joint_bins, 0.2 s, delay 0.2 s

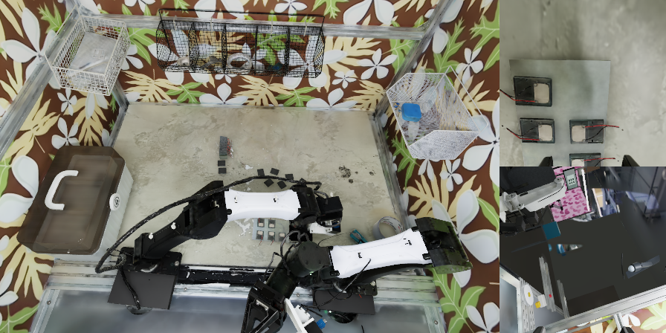R joints 99 61 27 49 -49 -64, -177 -23 322, -85 50 16, 27 16 95, 44. L joints -76 135 117 -66 0 14, 125 -162 62, 2 -9 -100, -100 0 -2, 40. Camera -169 -16 926, 52 3 -85, 9 -100 2

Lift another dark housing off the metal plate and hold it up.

128 128 128 128 128 128 122 128 133 128 128 129 129 111
